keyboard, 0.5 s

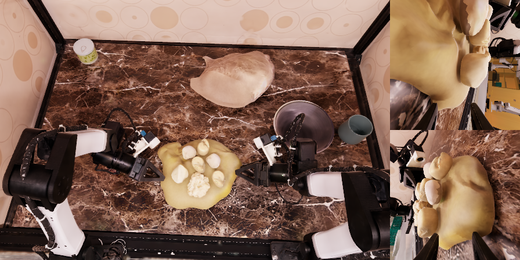R 146 822 244, -89 41 19, 45 78 42, 43. L -108 825 225, 87 41 -26, 33 -89 -31, 42. Camera 866, 0 91 42, 100 0 0

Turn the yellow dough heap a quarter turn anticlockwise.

R> a10 w12 k2 e3 j1 x1 L> d7 r5 s22 i1 q7 l1
